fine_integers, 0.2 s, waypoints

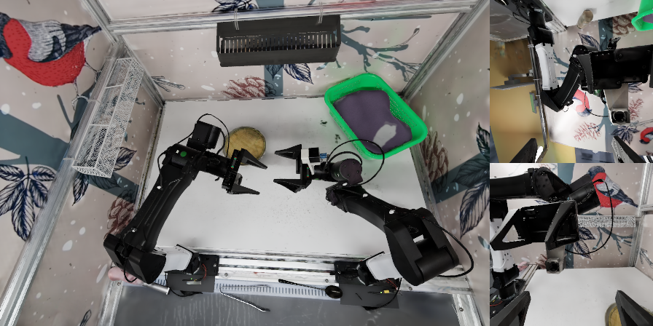R 278 -8 277, 4 99 16, 100 -4 -1, 88. L 221 48 325, -24 -94 -24, 96 -26 8, 72. Camera 5 10 925, 40 12 -91, 5 -99 -11
27824,-762,27657,-11205,-10631,-12998,8773,22086,4807,32460,16251,11633,-11892,7238

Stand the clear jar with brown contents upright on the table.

30688,-3332,29554,-12684,-9163,-12893,8809,22096,4816,32460,16249,11633,-11888,7160
